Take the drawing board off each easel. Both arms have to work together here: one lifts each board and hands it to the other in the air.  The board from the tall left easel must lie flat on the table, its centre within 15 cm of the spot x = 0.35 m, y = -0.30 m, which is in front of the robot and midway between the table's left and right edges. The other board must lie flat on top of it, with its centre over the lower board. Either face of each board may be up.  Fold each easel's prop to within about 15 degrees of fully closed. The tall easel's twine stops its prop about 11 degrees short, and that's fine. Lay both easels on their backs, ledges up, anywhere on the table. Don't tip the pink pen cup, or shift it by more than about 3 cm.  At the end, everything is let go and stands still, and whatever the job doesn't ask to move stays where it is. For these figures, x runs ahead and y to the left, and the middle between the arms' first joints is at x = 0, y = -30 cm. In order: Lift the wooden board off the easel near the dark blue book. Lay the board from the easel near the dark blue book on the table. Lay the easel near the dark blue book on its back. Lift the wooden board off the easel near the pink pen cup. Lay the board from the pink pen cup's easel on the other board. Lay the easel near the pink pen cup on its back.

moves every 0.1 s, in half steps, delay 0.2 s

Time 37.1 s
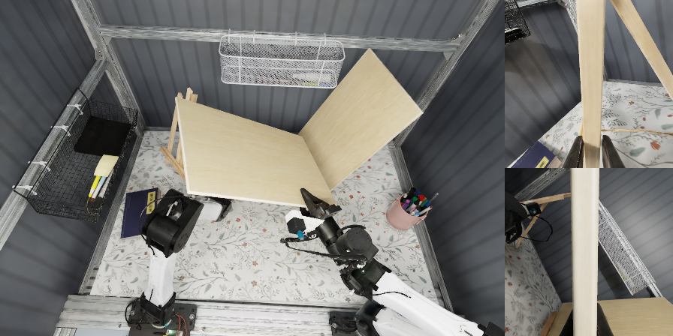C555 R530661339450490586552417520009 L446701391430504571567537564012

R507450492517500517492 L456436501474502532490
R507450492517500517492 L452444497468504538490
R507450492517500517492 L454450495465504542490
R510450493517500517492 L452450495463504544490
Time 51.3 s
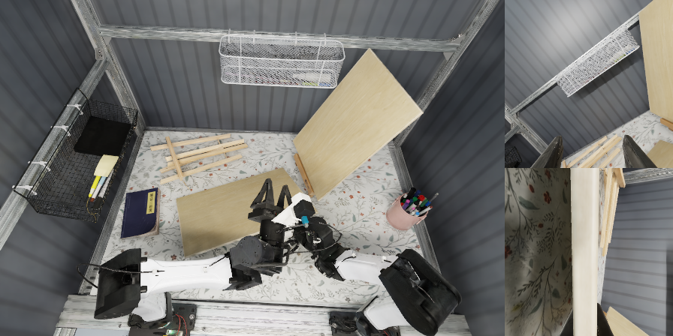C555 R520715346441537572488408537009 L513644334513485598582557498046

R500512492496496496492
R500512494496498496492
R509540485498498492492
R517568479499500490492
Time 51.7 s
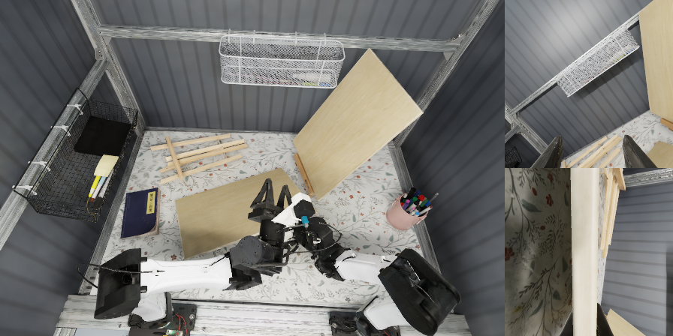C555 R520715346440537571487408537009 L513644334513485598582557498046

R522592471501500488492
R520586473497502486492
R526600466482502475514
R533618458466502466514
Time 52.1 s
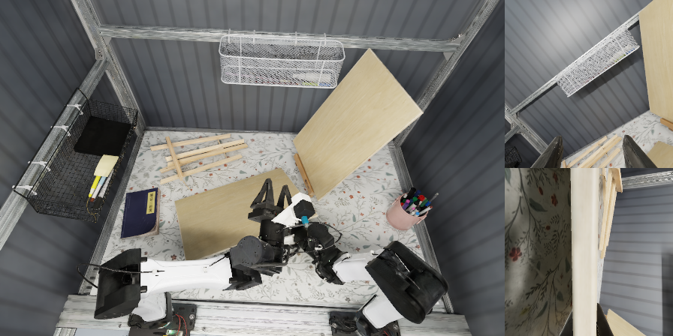C555 R520719344438530572489405530009 L513644334513485598582557498046

R537628454459502460512
R538618462458504465515
R536610468458508467514
R536578464460510468517
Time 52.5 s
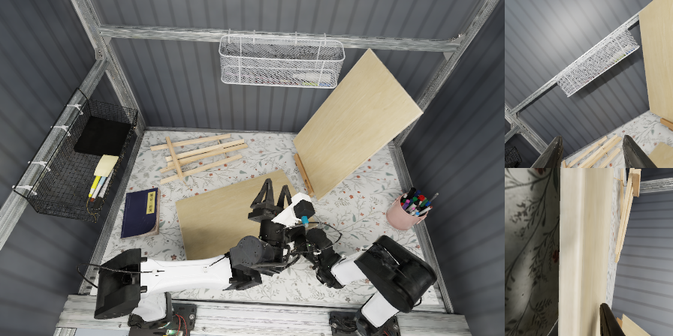C555 R521728340438542566482410539029 L513644334513485598582557498046

R534544464462510470511
R535518456464510468514
R543518443460512464509
R558544426451512453510
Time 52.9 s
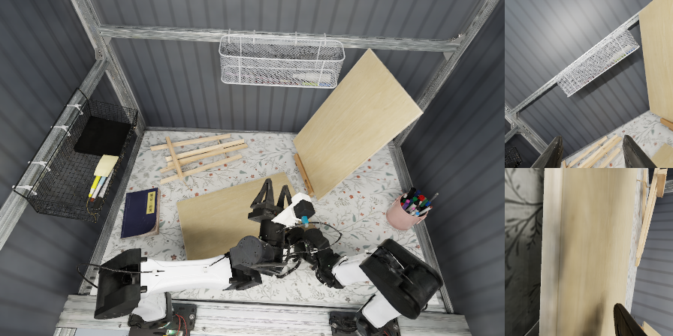C555 R521730335439552560478416550050 L513644334513485598582557498046

R575570415444514443506
R585576417448514443500
R587568418457514445500
R571522454472516462500
